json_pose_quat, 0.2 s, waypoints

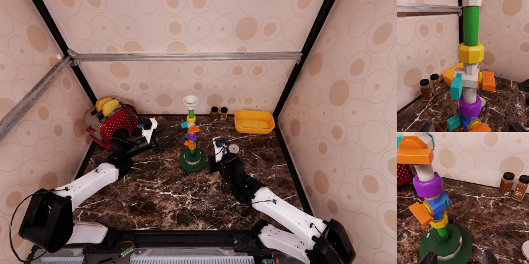R 305 -121 233, 90 34 -28, 35 -94 -3, 39. L 349 61 298, 50 -86 1, -86 -50 0, 62. Camera -131 -52 878, 64 -1 -77, -1 -100 1
{"right": {"position": [0.305, -0.121, 0.233], "rotation": [0.117, -0.790, -0.133, -0.587], "gripper": 0.039}, "left": {"position": [0.349, 0.061, 0.298], "rotation": [0.355, 0.611, -0.350, 0.616], "gripper": 0.062}}

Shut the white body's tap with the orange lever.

{"right": {"position": [0.294, -0.152, 0.197], "rotation": [0.111, -0.835, -0.153, -0.517], "gripper": 0.020}, "left": {"position": [0.341, 0.060, 0.285], "rotation": [0.311, 0.625, -0.295, 0.652], "gripper": 0.063}}
